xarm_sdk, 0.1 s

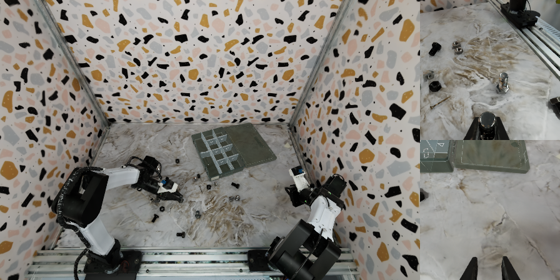R 246 -397 123, 68 24 -69, 33 -94 1, 25. L 224 72 89, -24 -87 -42, -96 29 -6, 15. Camera -131 -47 883, 65 -2 -76, -1 -100 1
right.set_servo_cartesian([246.3, -397.4, 123.1, 179.6, -46.0, 19.9])
right.set_gripper_position(223)
left.set_servo_cartesian([223.9, 71.8, 89.1, -172.2, -64.8, -113.9])
left.set_gripper_position(132)

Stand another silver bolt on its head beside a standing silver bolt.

right.set_servo_cartesian([246.3, -397.5, 123.2, 179.4, -46.1, 20.0])
left.set_servo_cartesian([226.1, 63.0, 82.7, -172.5, -66.4, -113.2])
left.set_gripper_position(0)
